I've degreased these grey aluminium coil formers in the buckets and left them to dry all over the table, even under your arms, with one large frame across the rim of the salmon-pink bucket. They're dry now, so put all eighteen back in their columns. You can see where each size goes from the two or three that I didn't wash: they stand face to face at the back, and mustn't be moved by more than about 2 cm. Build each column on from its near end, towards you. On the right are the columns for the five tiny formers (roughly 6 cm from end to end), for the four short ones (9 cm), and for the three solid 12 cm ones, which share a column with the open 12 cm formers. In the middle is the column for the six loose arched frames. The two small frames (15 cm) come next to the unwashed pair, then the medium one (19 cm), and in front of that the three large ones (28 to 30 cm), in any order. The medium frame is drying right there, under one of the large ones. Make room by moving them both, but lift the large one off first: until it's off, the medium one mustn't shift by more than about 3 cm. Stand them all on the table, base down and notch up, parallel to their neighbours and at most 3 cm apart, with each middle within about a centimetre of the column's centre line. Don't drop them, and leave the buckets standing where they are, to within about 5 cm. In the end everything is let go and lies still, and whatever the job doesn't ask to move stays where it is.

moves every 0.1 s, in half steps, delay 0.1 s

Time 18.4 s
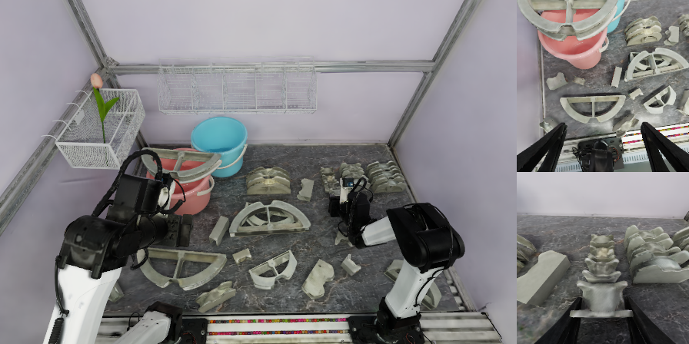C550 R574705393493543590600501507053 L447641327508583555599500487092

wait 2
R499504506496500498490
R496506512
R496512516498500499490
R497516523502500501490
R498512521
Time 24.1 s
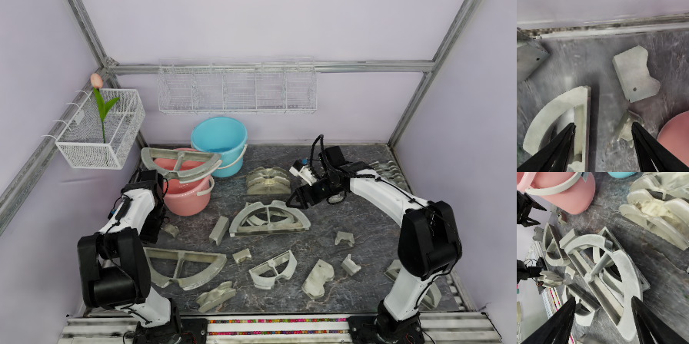C550 R526682369428570504557555562069 L409697347465594500504501600070

R454460435454476524500 L471520539513472487500
R459466444460480522500 L472518529510476489500
R462470450462484519500 L473516522507480490500
R459472457464486518500 L470518519504480491500
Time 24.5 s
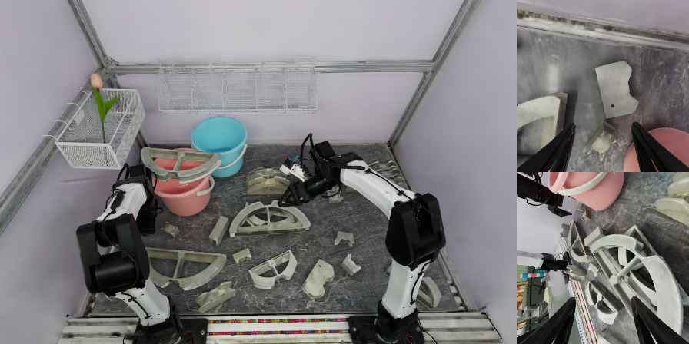C550 R517675364421559484542571556069 L403700357472596507486489598070

R462474461467488517500 L473518513503482490500
R474480462473492513500 L484516505499488493500
R481490466478494509500 L487514500496490494500
R481496470481496506500 L487512496496492496500
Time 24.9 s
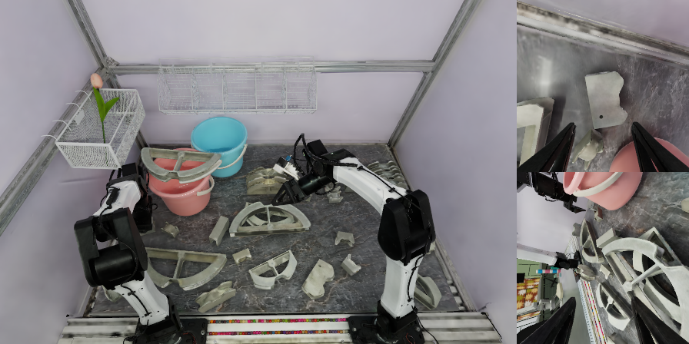C550 R512673362419553476535577554068 L399701360475596509479485597070

R479502474485496504500 L482514496495490497500
R479506474485496504500 L476512495495488497500
R479508476487496503500 L471512495495488497500
R479512479487496503500 L465514494495486497500
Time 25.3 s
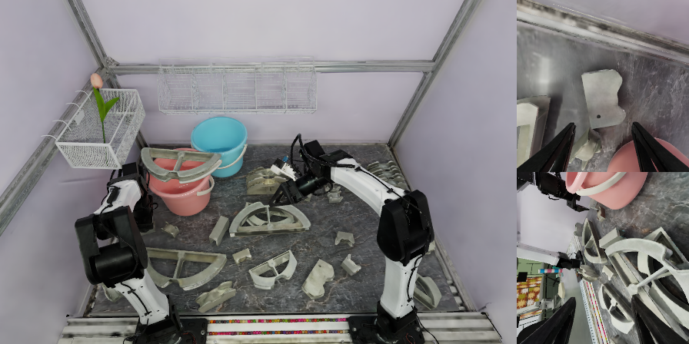C550 R510673361419552475534578553068 L400702361476597509478485596070

R486512479486496502500 L465512489495486497500
R493514479484498501500 L466512487494486499500
R497512479484498501500 L465510485494486499500
R497508479484498501500 L465510485494488499500
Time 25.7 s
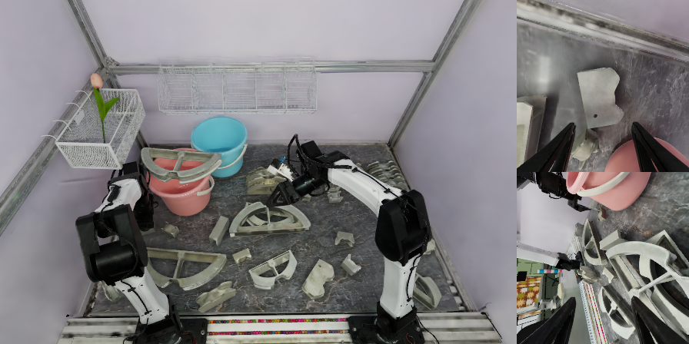C550 R508673361418552475533577554068 L400702362477597510478485596070

R500508478484498501500 L465510485494488499500
R501508476484498501500 L463510484494488499500
R501508476485498499500 L466510483496488500500
R499508479487498500500 L466508483496488500500
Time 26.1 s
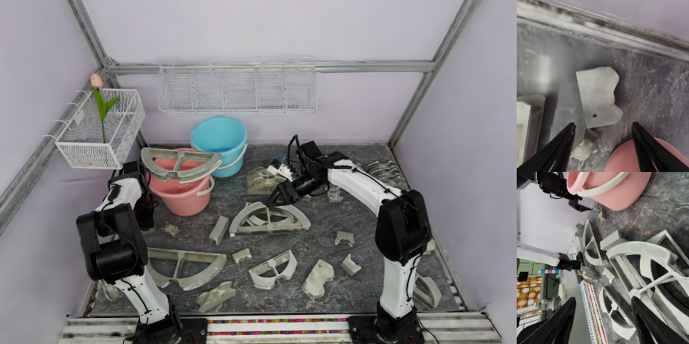C550 R508674360418551474533579553068 L400703363477597509478486596070

R500500500500500500500 L500500500500500500500
R500500500500500500500 L500500500
hold
hold
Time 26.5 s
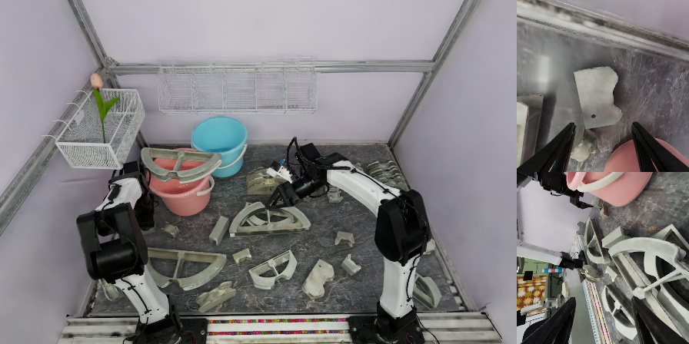C550 R507674359418550472532580551068 L400703363477597509478486596070

L499506497500498500516
L500512496500498500516
L501520494500498500509
L502528492
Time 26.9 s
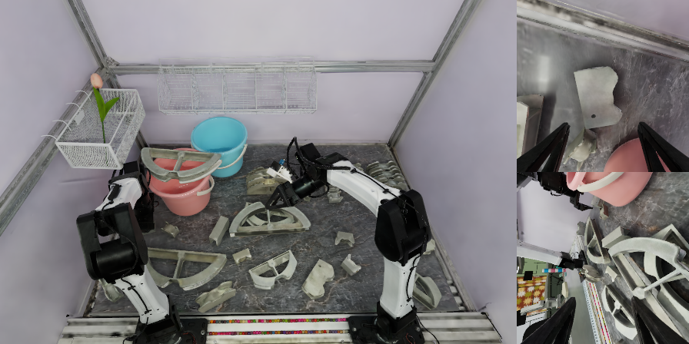C550 R507674359418550472532580551068 L400703363477597510478485596085

L502534487
L504536479
L503534472490498497500
L502532470488498496500
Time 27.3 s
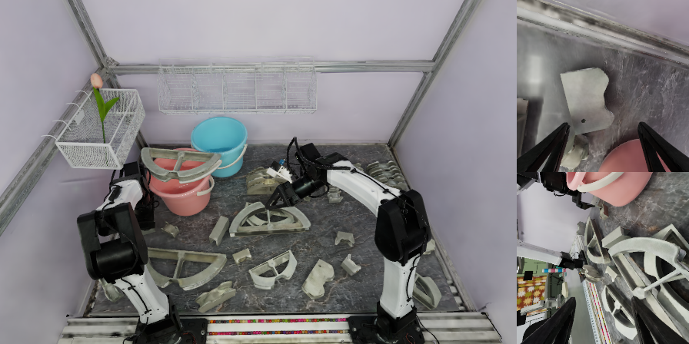C550 R507674359418550472532580551068 L399704366476596515478480595085

L495532466487494496500
L487534460484492496500
L480536459484490496500
L474538458484488496500
L469536455484486496500
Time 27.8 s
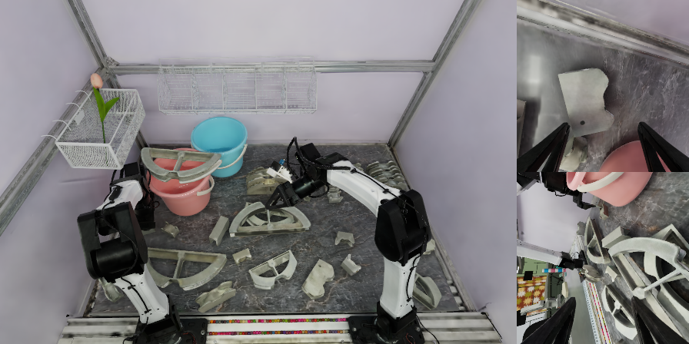C550 R507674359418550472532580551068 L397706365476596513476481595085

L489518472489494499500
L518510491491504500489
L523512498491506500489
L519514498491506500493
